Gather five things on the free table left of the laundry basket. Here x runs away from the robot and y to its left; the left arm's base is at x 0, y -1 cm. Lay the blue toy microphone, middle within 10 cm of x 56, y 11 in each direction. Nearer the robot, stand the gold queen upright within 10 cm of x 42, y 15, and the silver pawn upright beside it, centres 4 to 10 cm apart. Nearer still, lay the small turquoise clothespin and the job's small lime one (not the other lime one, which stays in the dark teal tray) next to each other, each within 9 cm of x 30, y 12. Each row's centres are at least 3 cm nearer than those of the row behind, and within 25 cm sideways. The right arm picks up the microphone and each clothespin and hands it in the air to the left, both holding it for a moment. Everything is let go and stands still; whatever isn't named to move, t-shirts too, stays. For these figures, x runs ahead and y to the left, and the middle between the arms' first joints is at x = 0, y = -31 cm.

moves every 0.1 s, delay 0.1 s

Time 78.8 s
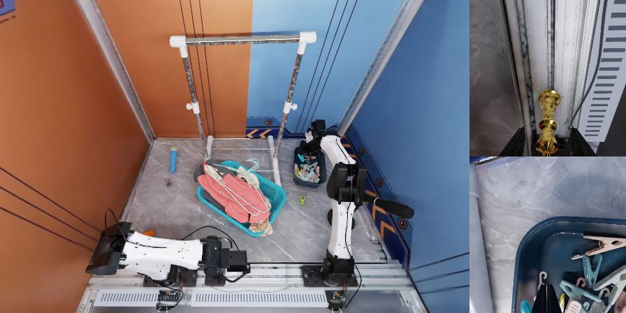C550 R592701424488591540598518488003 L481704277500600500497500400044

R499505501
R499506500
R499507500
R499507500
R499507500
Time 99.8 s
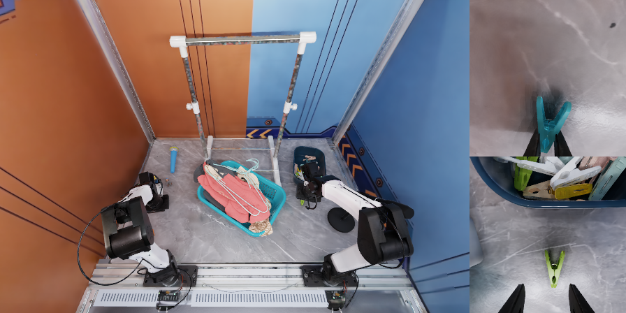C550 R582708362506594533598502478043 L417717348495598520599502515014

R503502496 L506507487496501496490
R503503496 L506507487496501496490
R503502496 L506507487496501496490
R503502496 L506507488497501496490
R503502496 L506506490497502497490
R503502497 L505504493498501498490
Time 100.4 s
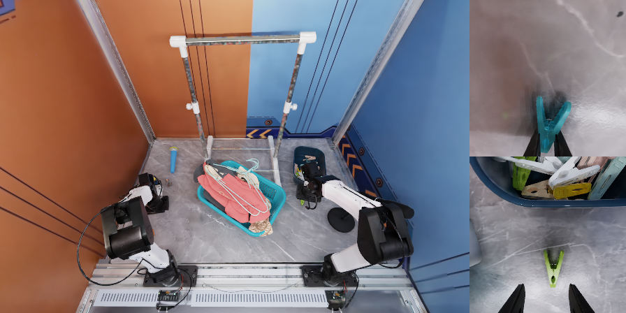C550 R582708362506594533598502478043 L417717347495598518599502515014

R502502497 L505504493498501498490
R502502497 L505504493498501498490
R501502497 L505504493498501498490
R501502497 L505504493498501498490
R501502497 L505504493498501498490
R501502497 L505504493498501498490
R501502497 L505504494
R501502497 L505504494
R501502498 L505504494
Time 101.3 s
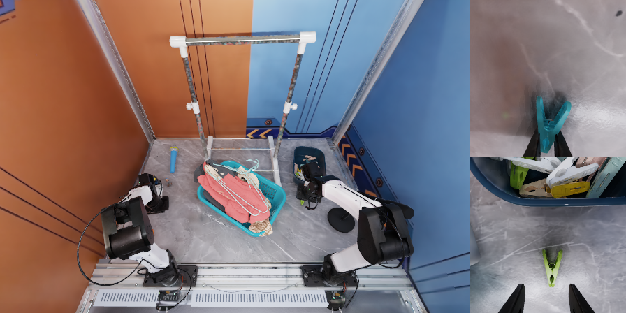C550 R583708362506594532597502477043 L417717347495598518599502514014

L505504494
L505504494
L505504494
R502511499500501500489 L503502497498500498514
R504522499500501500489 L500500501
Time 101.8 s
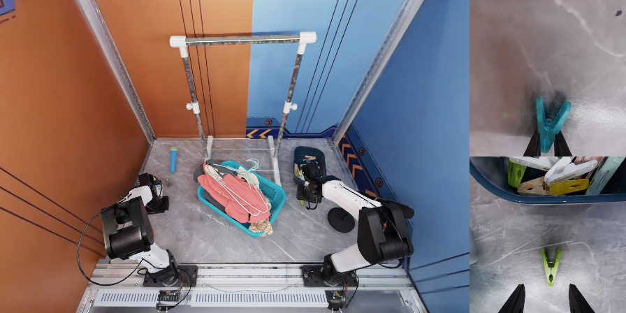C550 R583709361506595532597501477041 L417717347495598518599502514014

R504528500500501500493 L500500501499500498515
R502527505 L501500502
R499517510504500501500 L503490500
R498511511506500501500 L505480498
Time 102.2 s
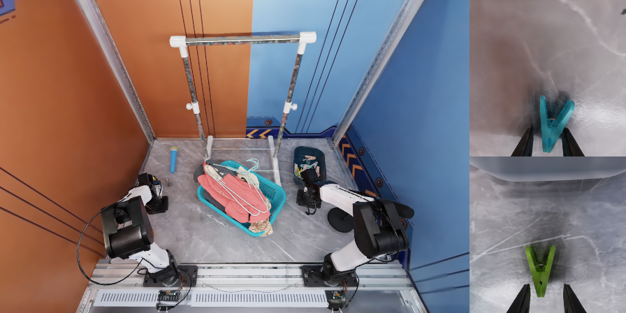C550 R585719358507596527597499475033 L416717346495598517599502515029

R498506511506499501500 L506466494
R498506510505499501500 L505453494
R499506507503500501500 L503452495503501499500
R499505505 L503459494
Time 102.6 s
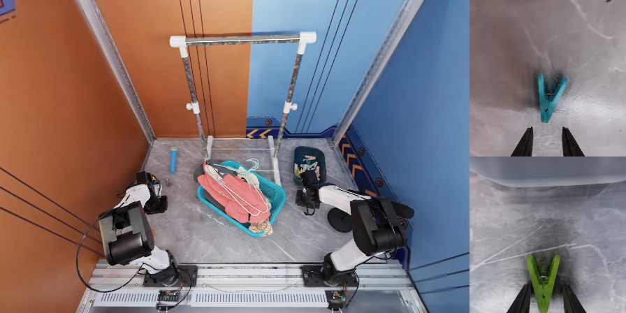C550 R585720360507595531597501475033 L417710343496599515599502514029

R499505502 L503475494
R499505501 L504486496
R499505501 L503490500
R499506501 L501490504503500500500
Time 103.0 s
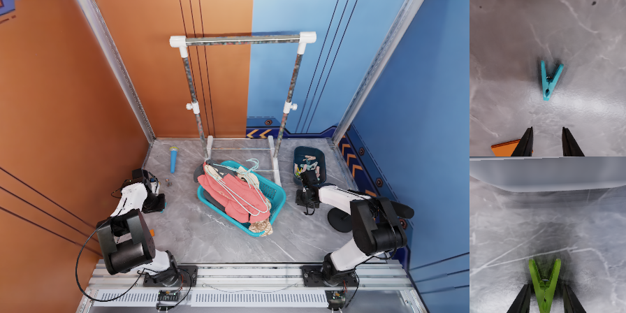C550 R584720361507595532597501475033 L418704341497599513599501514029

R499505501 L500489506504500500500
R500505500 L500489506504500500500
R500505500 L500489506504500500500
R500505500 L500489507504500500500
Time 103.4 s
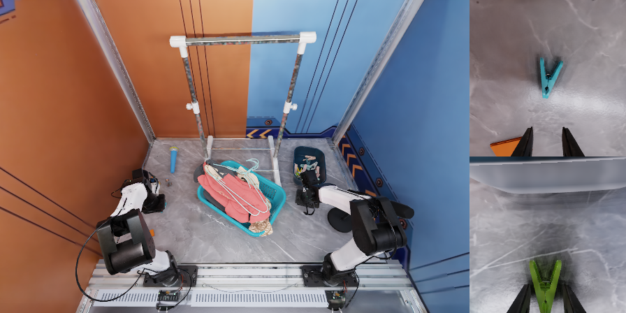C550 R584720361507595532597502475033 L418704340497599513599501514029

R500505500 L500489507505500500500
R500505499 L500489507505500500500
R499505499 L500489507505500500500
R500505499 L500489507505500500500
R500505499 L499489507505500500500
R500505499 L499490507504500501500
R500505499 L499493506503500500500
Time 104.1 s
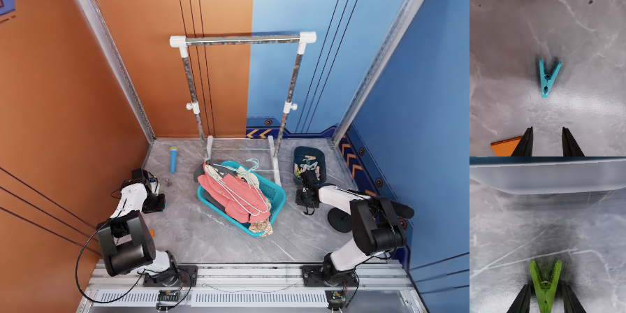C550 R584720361507594532597502475033 L418703341497599515599500514029

R500505499 L500495504
R500505499 L500496504
R500505499 L500496503
R500505499 L499496503
R500505499 L499496503
R500505499 L499496503
R500505499 L499496503
R499505499 L500496504
R499505499 L500496503
R500505499 L500498502
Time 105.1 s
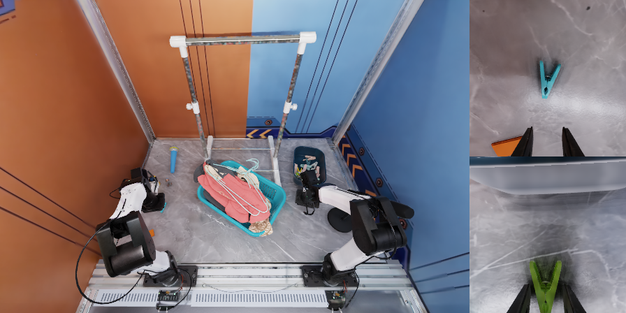C550 R584720361507594532597502475033 L418702342498599516599500514029

R500505499 L500498501
R500505499
R500505499 L513491505505499493523
R500504499 L526483509510497486523
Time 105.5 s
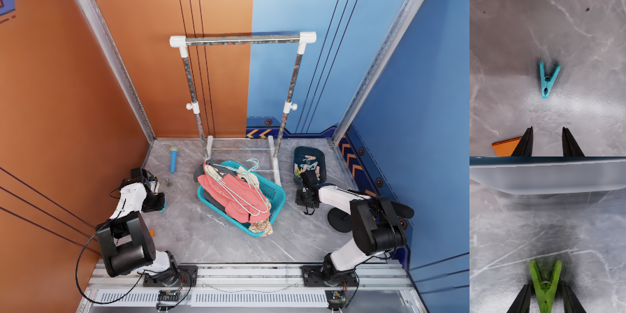C550 R584720361507594532597502475033 L418702342498599516599499514034

R500503499 L547469516517494475512
R500503499 L563459521521491465500
R500503499 L574452524523490457500
R500503499 L580449525522491451500
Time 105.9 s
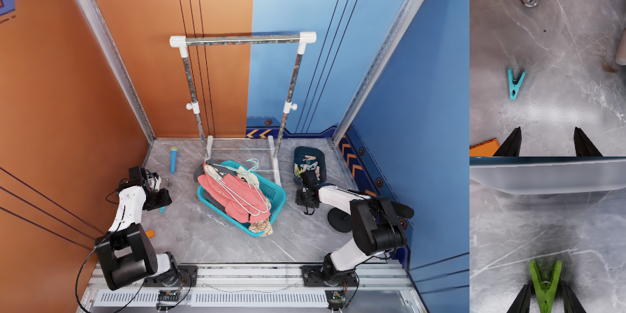C550 R584720361507594532597502475033 L432690346521591536594471517051

R500503499499499500468 L581448524519495447500
R500503499499499500467 L581448522517498444500
R500503498499499500485 L578448521513503445500
R500503497499499500486 L575446520511508447500
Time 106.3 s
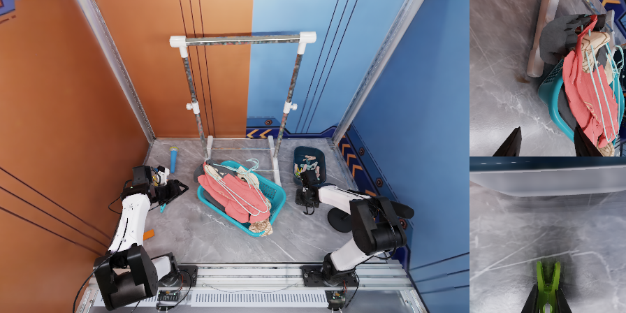C550 R584720362506594533597502475015 L450676351553567552572432513051

R500503497499499500486 L567448520508512453500
R500503497 L559452518506514459500
R500487497 L552460517503515466500
R500471498 L548468516502515471500
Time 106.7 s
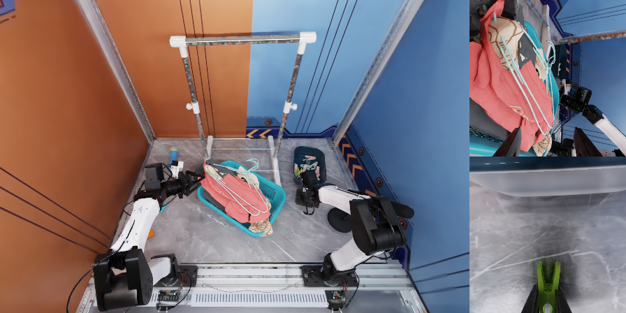C550 R584720362506594533597502475015 L470662356583530547533406502051

R488446498506500508490 L547475513501515476500
R476421503515501516490 L546478510501514479500
R458412505522502531490 L544482506502513482500
R445416503524501542490 L541487502502511485500
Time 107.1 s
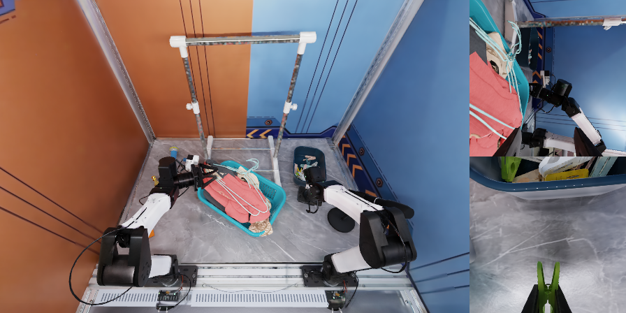C550 R581703361498591542595515474015 L484657360593512534513401502051

R434427499520497549490 L538495498503509488500
R428432496518493553490 L536501496503506491500
R423433494516488556490 L529505497503503493500
R420429493515484557490 L521506499503500496500
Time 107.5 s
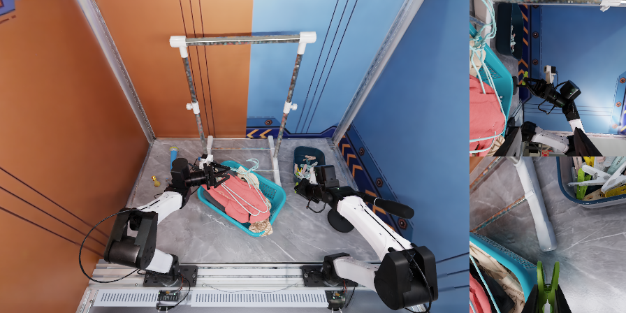C550 R567687361465575556581554478015 L494657359597505524504400502051

R419428495514482555490 L511504501503498497500
R420428497513480553490 L505503502503497498500
R424435496510480548490 L502504502502497499500
R429441495509480543490 L502505502
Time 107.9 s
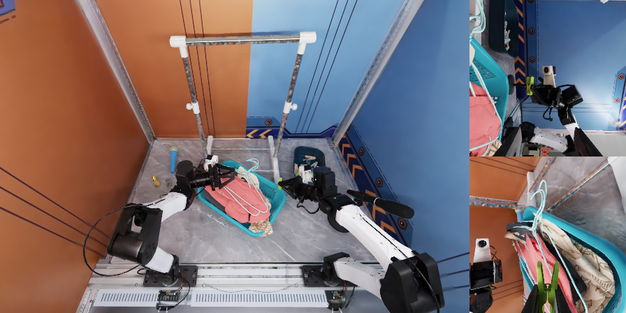C550 R545675359429544555546588490015 L497657358597502524502400500051

R433450491507481538490 L502506502
R436454488508482534490 L502506501
R441462487509485528490 L502506501
R446467488510488524490 L502506501
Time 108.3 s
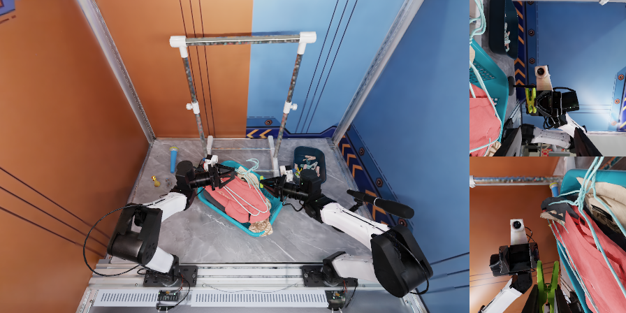C550 R524671358411519541517598491015 L497657359597502524502400499051

R458472490511492518490 L502506501
R468476493511496513490 L502506501
R483475497511499510490 L502505500
R491475499510500507490 L502504500
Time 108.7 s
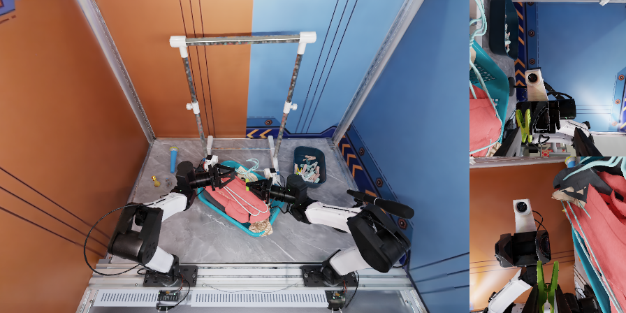C550 R510671355406507533505600493015 L497658359597502525502400499051

R496477499509500506490
R496479498508500505490
R496481498507499504490
R496482497507499504490
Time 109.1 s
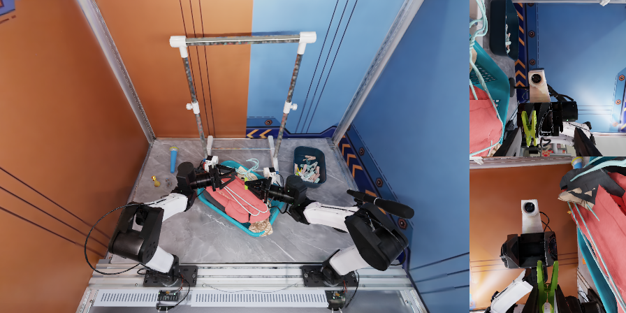C550 R509670356406504535503600495015 L498659359597501525502400499051

R496483496506499504490
R496483496506499504490
R496483496506499503490
R496483496507498503490
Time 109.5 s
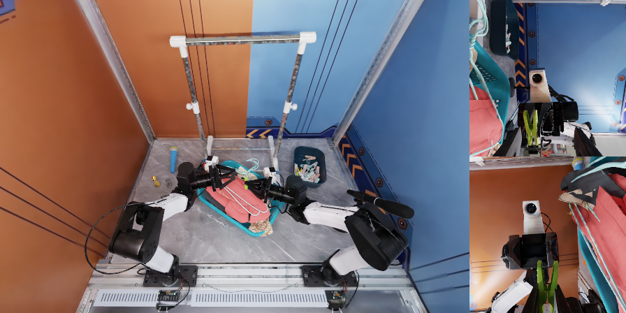C550 R510669356407504535502600495015 L498659359597501526502400499051

R496483496507498503490
R496483496507498503490
R496483496507498503490
R496483496507498503490
R496483496507498503490
R496484496507498503490
R497485496506498503490
R498487498505499502490
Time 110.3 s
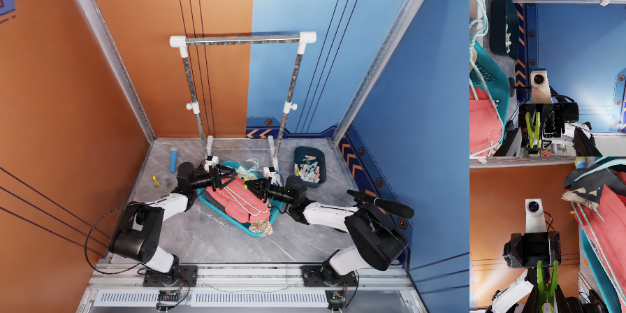C550 R509668355406502535501600497015 L498659359597501526502400499051

R499489499504499502490
R499490499503499502490
R499490499503499501490
R499491499503500501490
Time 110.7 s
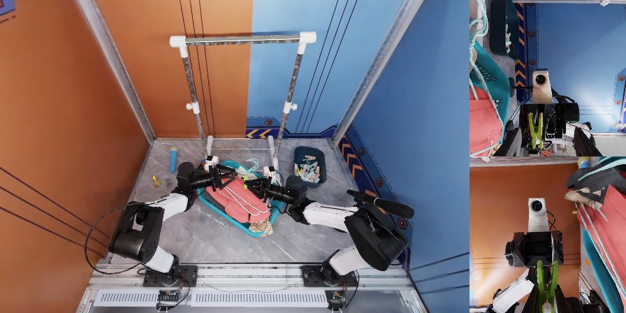C550 R509667355406501535501600498015 L498659359597501526502400499051

R499491499503500501490
R499491499503500501490
R499491499503499501490
R499491499503499501490
R499491499
R500496500501500501490 L505507502499501499500
R500501500500500500490 L511514503498501498500
L520514501498501498500
L526508498
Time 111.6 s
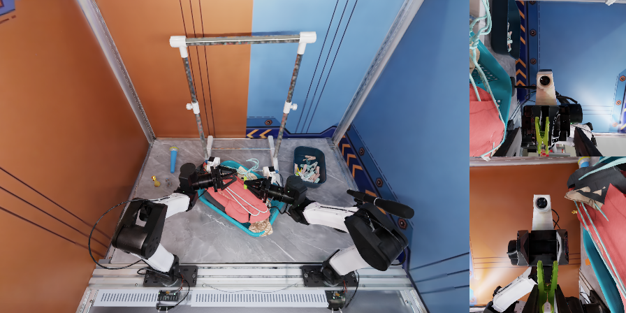C550 R509667355406501534501600498015 L500663359597502524501400502051

L525496497
L521492499503498499500
L512493504502497499500
L507493506502497499500
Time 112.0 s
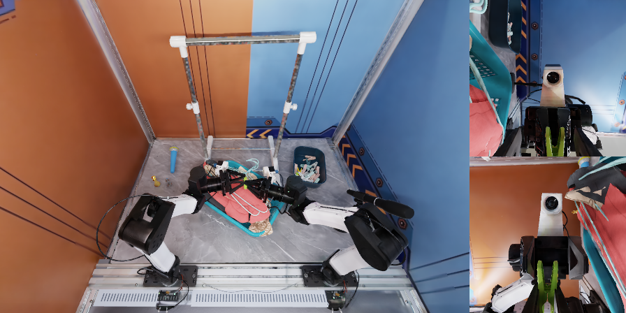C550 R509667355406501534501600498014 L508665356598502522501400503051

L505493507502497499500
L505493506502498499500
L504492505502499499460
L503492505502499499460
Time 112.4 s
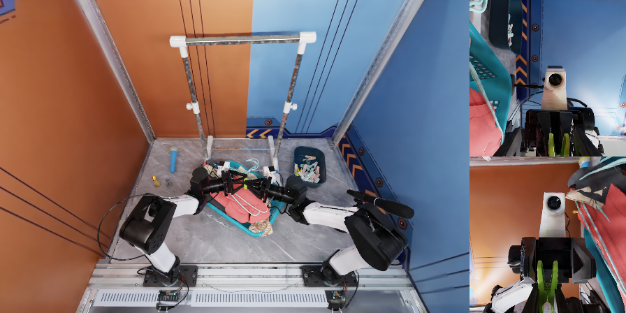C550 R509667355406501534501600498014 L510665357597502524501400503034

L502491505502499499467
R500497500 L501495504501499500485
R500497500 L501496504501499500488
R500498500 L501496504501499500488
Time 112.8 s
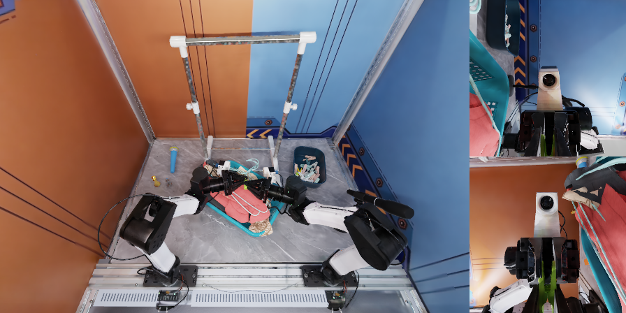C550 R509668355406502535501600498014 L510664357597501524500400502013

R500498500 L501496504501499500488
R500498500 L501496504
R500498500 L501496504
R500498500 L501496504
R500498500 L501496504
L501497504
L500498503
L500499503
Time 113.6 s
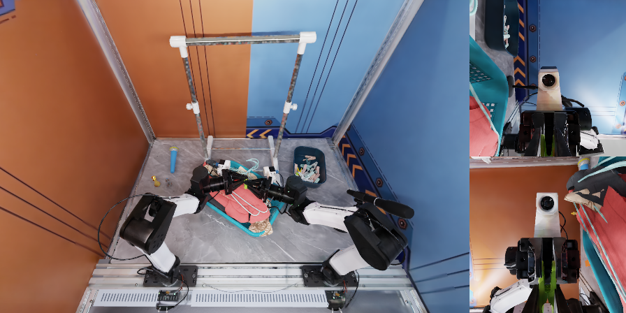C550 R509668356406501535501600498014 L510663357597501523500400501013

L500499502
L500499502
L500499502
L500499502
L500499502
L500499502
L500499502
R499501499500499500523 L500499502
R499501499500499500523 L500500502
R499501499500499500518 L500499502500499500490
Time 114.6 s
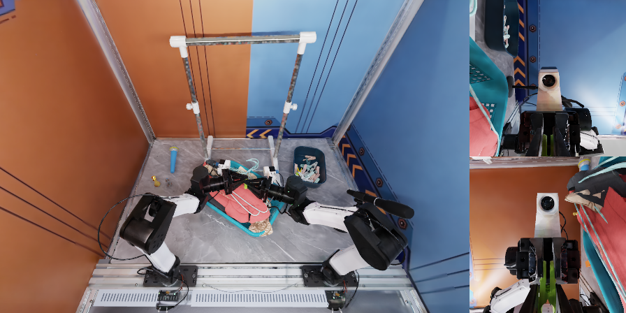C550 R509667355406501535500600499026 L511663358597501524501400501011

R501502501 L499499499500501500490
R502503503 L499500496500502500490
R502503503 L500500495501503499490
R502503503 L500499494501503499490
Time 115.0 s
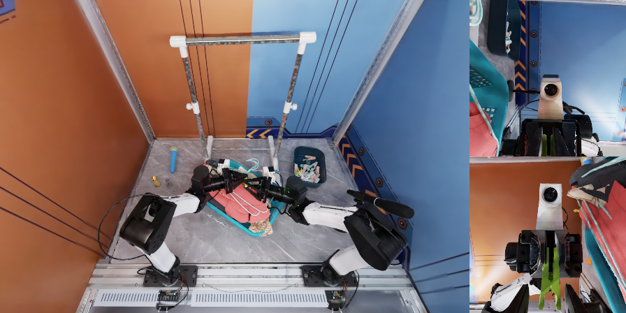C550 R508667354406500533500600499036 L511663359596502527501400502011

R502503504 L500499494501504499490
R516503500 L485499497501504499490
R529503497 L470499500501504499490
R547502494 L448498501502500503490
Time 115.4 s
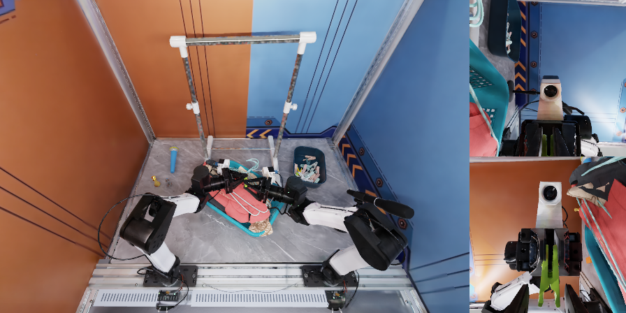C550 R509668354405500533500600499036 L509664360596502528501400503011

R558498495 L433497498504497507490
R552499496 L433498488505496512490
R542503495 L439501482505496515490
R523507495496498498500 L446514480502495517490
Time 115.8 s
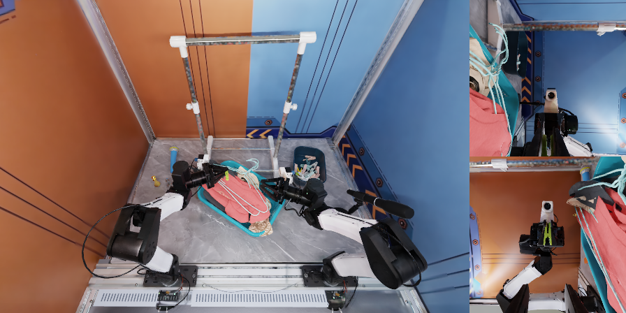C550 R526665353407498536499600502036 L488660365591506541507400499011

R512508495496498498500 L449524482500494519490
R505507497496499498500 L450528482498494521490
R504507499496500499500 L451526482499494523490
R504507500496501499500 L448525481499494527490
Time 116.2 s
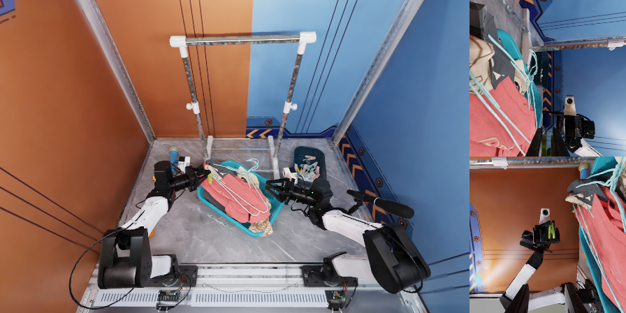C550 R529665352406499533499600501036 L471664364582523553527404500011

R504506501497502499500 L445526479499494530490
R504506502497503499500 L439534476495495536490
R505506502497503499500 L435539475491497540490
R505506502497503499500 L431543475487500543490
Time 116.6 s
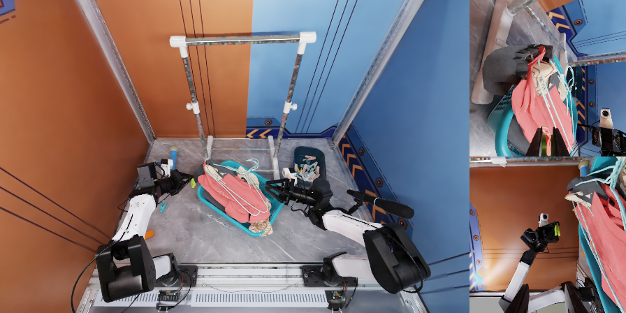C550 R529666351405499532499600501036 L450672362559552563560421509011

R505505503497503499500 L428548476484503544490
R505505503497503499500 L426552475479506543490
R505505503497503499500 L425552475477508541490
R505505503497503499500 L429548476477510537490
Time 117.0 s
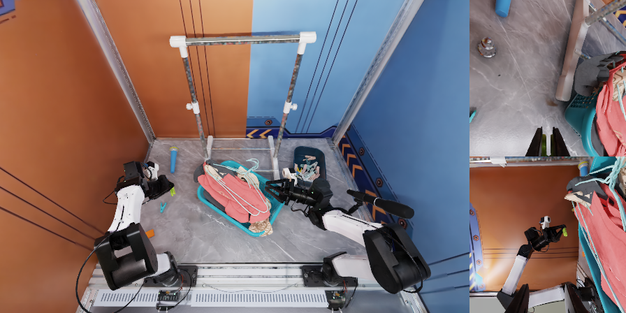C550 R529666351405499532499600501036 L430684359532578553585452520011

R504505502497503499500 L432546478478511533490
R504505502497503499500 L444545480481511527490
R504504502498503499500 L454544484484510521490
R504504503498502499500 L468541489490508515490
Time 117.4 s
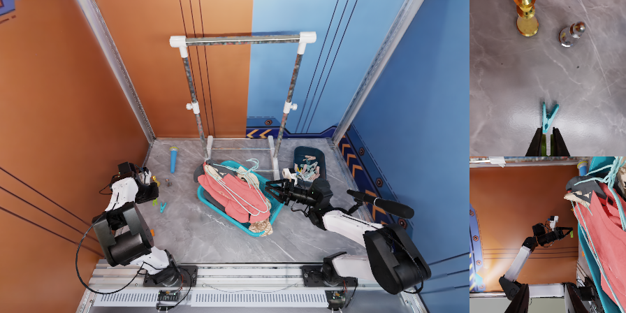C550 R529666351405499532499600500036 L411700354505595532597488520011

R504504502498502499500 L478540494495506510490
R504504503498502499500 L489539495498504504490
R504504503498503499500 L496538496
R504503503498503499500 L500532498
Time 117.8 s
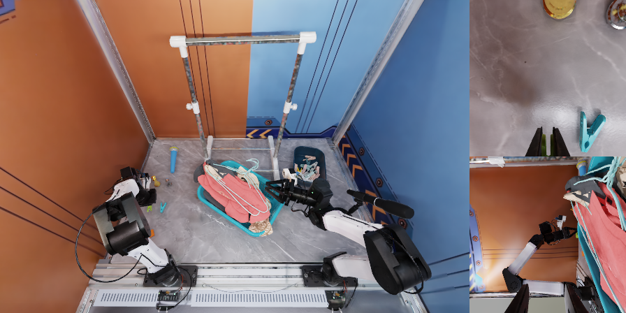C550 R529666351405500532500600499036 L403712352494597523599502514011

R504503503499503500500 L502526499
R504503503 L503517499502500497490
R504503503 L504512498502500497490
R504502503 L505508497501500496514
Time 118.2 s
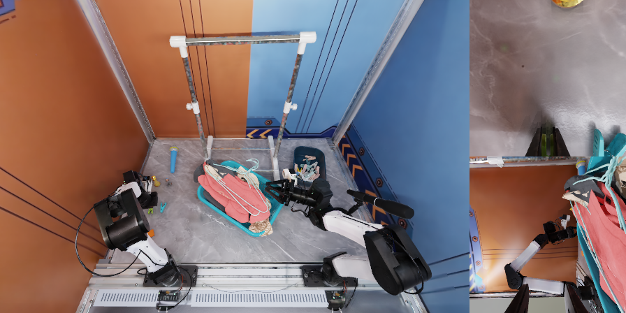C550 R529667351405500532500600499036 L402717353493597525599504514011

R504502504 L506507495500500496509
R504502504 L507505494500500495531
R503501504 L507504494500500495522
R504502504 L507494494500500495513
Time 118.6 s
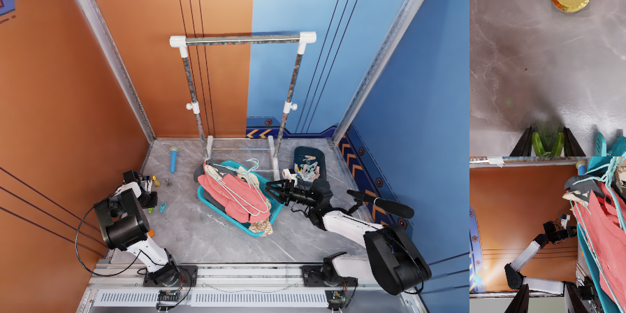C550 R529666351405500532500600499036 L402717353492597525599505514037

R504502504 L507485494500500495500
R503502504 L507473492501500495500
R504502504 L506463491502500496500
R504502504 L506463488502500496500
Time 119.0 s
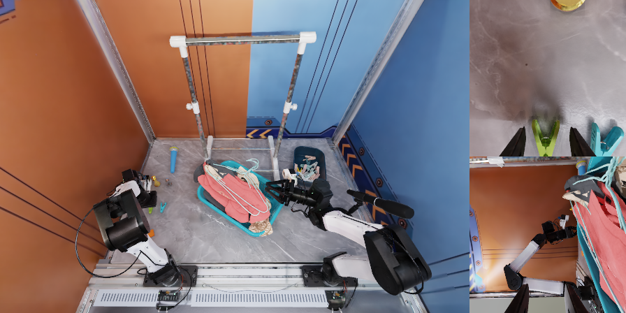C550 R529666351405500532500600499036 L402711352492597524599504514043

R503502504 L507469485501501495500
R504502504 L508480485500501495500
R504502504 L509486486499501494500
R503502504 L509492490500501494500
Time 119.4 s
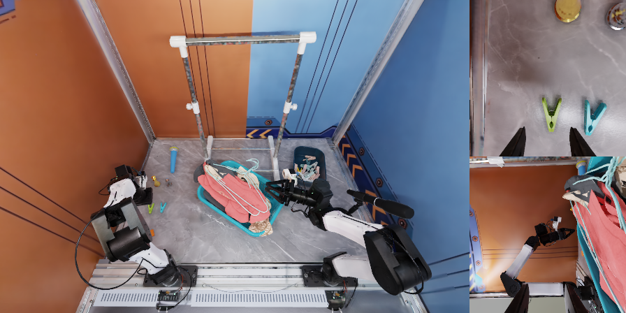C550 R529666351405500532500600499036 L401704350492597524599505514043

R504502504 L508494494501501495500
R504502504 L507496496502500495500
R504502504 L507496497502500496500
R504502504 L506495498503500496500
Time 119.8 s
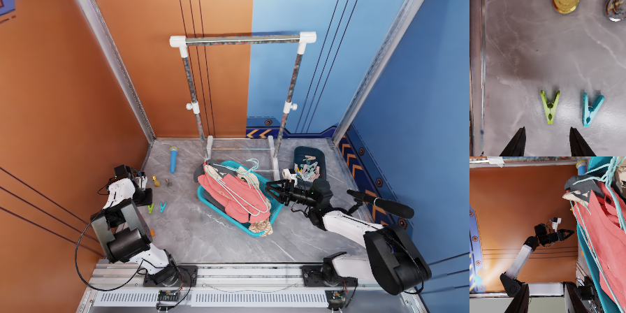C550 R529666351405500532500600499036 L402703349493597522599504514043

R504502504 L506495498503500496500
R503502503 L506495499503500496500
R502501502 L506495499503500496500
R501500502 L506495499503500496500
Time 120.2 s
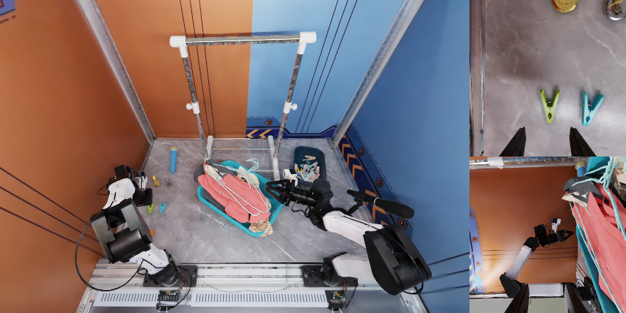C550 R530667351406500533500600499036 L402703348493597522599504514043

R501500502 L506496499503500496500
R501500502 L505495499503500496500
R501500502 L505496500503500496500
R501500502 L505497500503500496500
